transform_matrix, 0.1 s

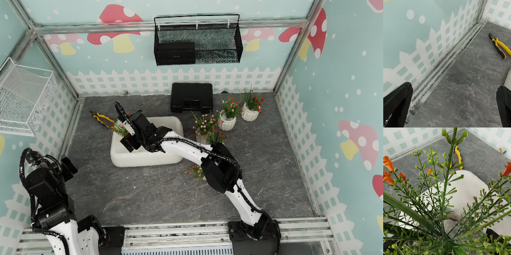R 380 190 153, 48 61 -63, 79 -61 0, 91. L 211 436 232, 77 52 -37, 56 -83 0, 91. Camera -133 -45 957, 56 -3 -83, -4 -100 1
right matrix: 0.380 0.794 0.475 0.380 0.502 -0.608 0.615 0.190 0.777 0.005 -0.629 0.153; gripper: 0.091
left matrix: 0.307 0.557 0.772 0.211 0.205 -0.831 0.517 0.436 0.929 -0.001 -0.370 0.232; gripper: 0.091

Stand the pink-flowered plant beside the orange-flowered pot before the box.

right matrix: 0.390 0.789 0.474 0.363 0.503 -0.614 0.609 0.169 0.771 0.001 -0.636 0.169; gripper: 0.092
left matrix: 0.307 0.557 0.772 0.211 0.205 -0.831 0.518 0.436 0.930 -0.001 -0.369 0.233; gripper: 0.092
